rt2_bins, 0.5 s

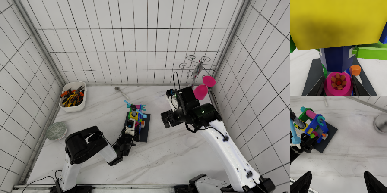R 275 -188 283, 53 23 -82, 40 -92 1, 93. L 347 1 74, 95 -27 -18, -27 -96 0, 41. Camera -126 -65 893, 65 0 -76, 0 -100 -1

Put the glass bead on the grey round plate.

0 128 128 128 128 128 128 0 129 129 138 129 128 128 255
